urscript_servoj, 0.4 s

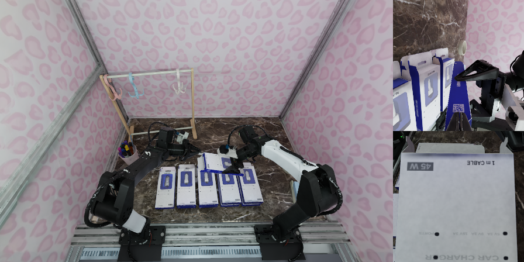R joints 21 93 71 -50 -45 -65, 272 -70 160, -7 74 -67, 100 7 -2, 89. L joints -19 88 56 -7 55 -57, 321 53 198, 17 -92 -36, 6 -35 93, 0. Camera -119 65 876, 64 -1 -77, -1 -100 0
servoj([0.3737, 1.6252, 1.2330, -0.8754, -0.7939, -1.1323]) # right
rq_move(24) # right
servoj([-0.3291, 1.5437, 0.9857, -0.1157, 0.9559, -0.9861]) # left
rq_move(255) # left

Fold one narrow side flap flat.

servoj([0.3517, 1.6241, 1.2308, -0.8689, -0.7923, -1.1246]) # right
rq_move(28) # right
servoj([-0.4041, 1.5453, 0.9830, -0.1381, 0.9523, -0.9722]) # left
